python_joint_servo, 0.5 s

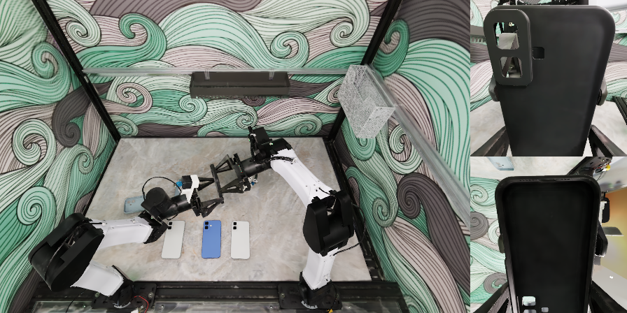R joints 24 104 93 -61 -75 110, 274 -7 285, -30 92 -25, -95 -31 0, 74. L joints -34 86 28 65 34 -5, 269 3 238, 35 -93 11, -94 -35 2, 79. Camera -133 -63 885, 65 0 -76, 0 -100 0
right.servo_j([0.410, 1.808, 1.624, -1.060, -1.311, 1.920])
right.gripper.move(0.074)
left.servo_j([-0.600, 1.504, 0.490, 1.136, 0.596, -0.093])
left.gripper.move(0.079)

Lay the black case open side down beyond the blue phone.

right.servo_j([0.410, 1.805, 1.627, -1.074, -1.323, 1.917])
right.gripper.move(0.061)
left.servo_j([-0.603, 1.509, 0.514, 1.166, 0.597, -0.089])
left.gripper.move(0.061)
